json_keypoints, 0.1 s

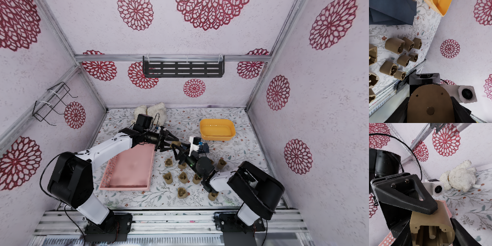R 310 -6 189, 73 68 8, 59 -56 -58, 44. L 317 6 196, -6 -93 -37, 37 -36 86, 45. Camera -52 -41 799, 64 -1 -77, -1 -100 0
{"right": {"points": [222.5, -87.5, 178.6, 291.6, 11.7, 207.0, 329.0, -24.2, 170.2]}, "left": {"points": [324.4, 117.7, 239.8, 328.7, -5.5, 223.7, 304.9, 18.1, 168.0]}}

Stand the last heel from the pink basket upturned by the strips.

{"right": {"points": [221.9, -87.3, 180.9, 295.7, 6.7, 207.8, 324.8, -21.0, 178.9]}, "left": {"points": [324.4, 117.7, 239.8, 326.6, -3.5, 218.9, 307.0, 16.1, 172.8]}}
